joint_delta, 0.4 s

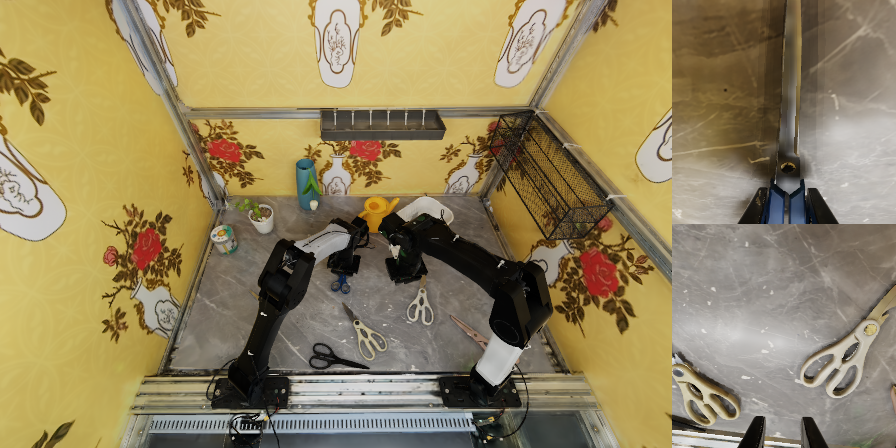R joints 35 102 87 -76 0 26, 269 -118 137, -1 -1 -100, 16 -99 0, 20. L joints -37 131 103 -63 1 -23, 355 51 24, -2 0 -100, -23 -97 0, 22. Camera -126 69 888, 63 1 -77, 0 -100 -1

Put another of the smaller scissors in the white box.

R500500500500500500501 L498502492506498498478
